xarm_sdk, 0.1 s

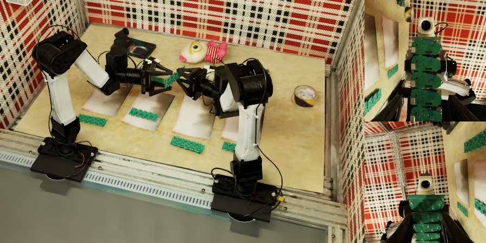R 309 -12 167, 34 94 -2, -12 2 -99, 36. L 270 22 172, 16 -99 -6, 10 -4 99, 59. Camera -705 -290 1068, 66 18 -73, 26 -97 0
right.set_servo_cartesian([308.8, -12.0, 166.7, -91.3, 6.8, -20.2])
right.set_gripper_position(347)
left.set_servo_cartesian([270.0, 22.3, 171.8, 93.5, 5.4, 9.4])
left.set_gripper_position(571)

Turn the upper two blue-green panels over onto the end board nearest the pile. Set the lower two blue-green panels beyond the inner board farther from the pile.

right.set_servo_cartesian([308.8, -12.0, 166.9, -91.2, 6.7, -20.2])
right.set_gripper_position(250)
left.set_servo_cartesian([270.0, 22.4, 173.0, 93.5, 5.0, 9.4])
left.set_gripper_position(464)
